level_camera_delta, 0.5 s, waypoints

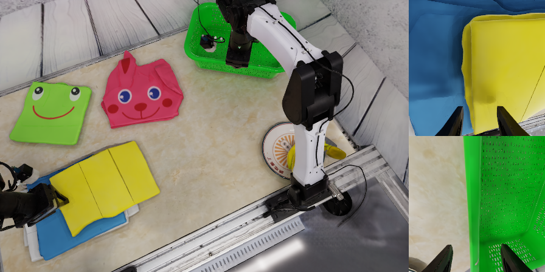R 104 672 543, 6 97 25, 18 -25 95, 55. L -402 728 93, 24 96 11, 82 -27 51, 39. Camera 809, 0 93 38, 100 0 0

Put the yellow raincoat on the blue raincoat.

R500500500500500500501 L496525502501502502495
